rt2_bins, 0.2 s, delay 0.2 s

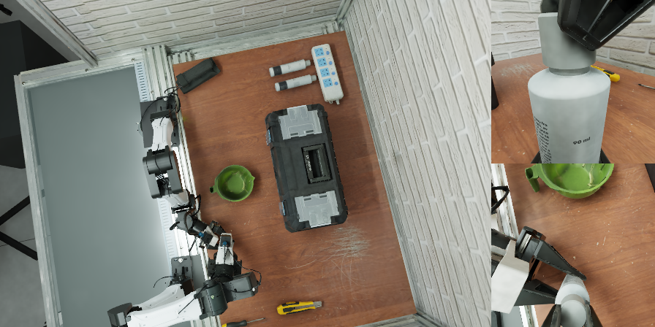R 178 -187 166, 10 54 -84, 98 -19 0, 20. L 177 -176 70, 82 -57 -2, -57 -82 -2, 34. Camera 260 -65 1332, 1 13 -99, 99 -12 -1

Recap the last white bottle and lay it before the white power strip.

0 127 128 127 127 129 128 160 128 128 128 127 128 128 255
